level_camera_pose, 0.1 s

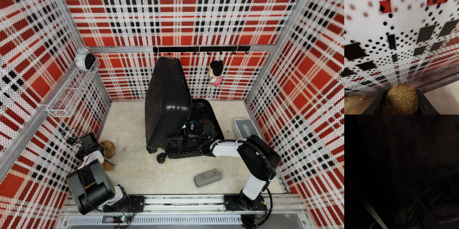R -26 602 366, -98 -17 -9, -11 9 99, 45. L -515 761 359, -79 56 25, 31 1 95, 39. Camera 878, -1 77 64, 100 1 0
R494650341402483491489509599045 L371690340421556525531501595039

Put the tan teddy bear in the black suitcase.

R496648341405471490489503599044 L373688337424561522531504595000
